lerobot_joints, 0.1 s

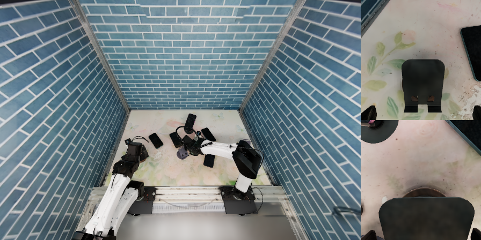R joints 52 104 66 -37 31 65, 298 -63 69, 55 -13 -83, -29 -96 -4, 91. L joints -9 38 34 -49 -21 -29, 208 335 150, 62 28 -74, 45 -89 3, 93. Camera -115 51 871, 64 -1 -77, -1 -100 0
{"right_j1.pos": 52.4, "right_j2.pos": 104.0, "right_j3.pos": 66.4, "right_j4.pos": -36.8, "right_j5.pos": 30.9, "right_j6.pos": 65.0, "right_grip.pos": 97, "left_j1.pos": -8.9, "left_j2.pos": 37.6, "left_j3.pos": 33.8, "left_j4.pos": -48.8, "left_j5.pos": -21.5, "left_j6.pos": -28.9, "left_grip.pos": 100}

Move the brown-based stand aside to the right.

{"right_j1.pos": 51.8, "right_j2.pos": 104.1, "right_j3.pos": 65.8, "right_j4.pos": -35.9, "right_j5.pos": 30.1, "right_j6.pos": 64.8, "right_grip.pos": 97, "left_j1.pos": -8.9, "left_j2.pos": 37.6, "left_j3.pos": 33.8, "left_j4.pos": -48.8, "left_j5.pos": -21.5, "left_j6.pos": -28.9, "left_grip.pos": 100}
